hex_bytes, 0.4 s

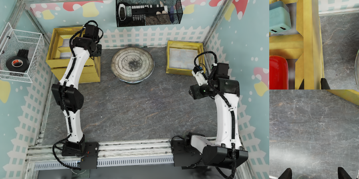R 312 740 370, -12 91 40, 95 0 30, 57. L -246 746 631, -17 83 53, 98 18 4, 14. Camera 979, 0 89 45, 100 0 0

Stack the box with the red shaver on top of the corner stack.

80080080080080080063F80280080380C7F4810DCF
